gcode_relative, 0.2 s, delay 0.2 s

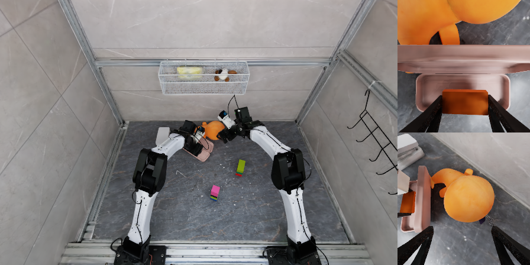R 566 -66 116, 49 48 -73, 70 -71 1, 94. L 504 95 42, 35 -28 -90, -61 -79 1, 62. Camera -107 66 901, 65 1 -76, 1 -100 -1

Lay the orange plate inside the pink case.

T1 G91 G1 X0.0 Y0.0 Z0.0 A0.0 B0.0 C0.0 S94.4
T2 G91 G1 X1.7 Y0.7 Z-7.0 A0.0 B0.0 C0.0 S21.7
